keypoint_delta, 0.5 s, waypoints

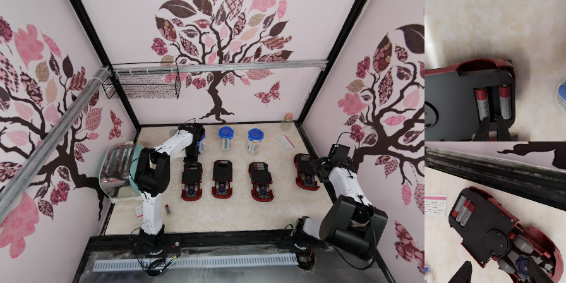R 494 729 436, 26 82 50, 36 40 -84, 55. L -133 763 511, -12 99 6, 6 -5 100, 9. Camera 860, -2 76 65, 100 3 0

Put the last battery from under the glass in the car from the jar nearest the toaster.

R500500500498498504502502496 L376506576506504496457493496
